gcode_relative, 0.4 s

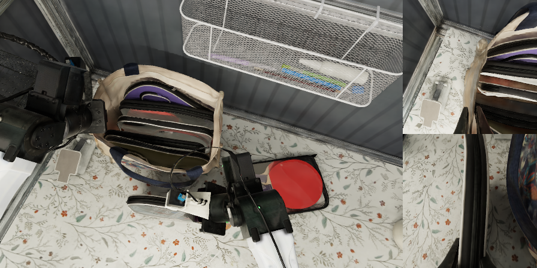R 392 59 151, -17 64 -75, 98 21 -4, 19. L 518 336 247, 53 21 -82, 35 -94 -1, 8. Camera 322 24 779, 39 10 -92, 31 -95 3

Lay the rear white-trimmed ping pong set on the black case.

T1 G91 G1 X-8.2 Y-52.9 Z34.7 A2.1 B6.0 C-8.8 S0.0
T2 G91 G1 X0.0 Y0.0 Z0.0 A0.0 B0.0 C0.0 S0.0
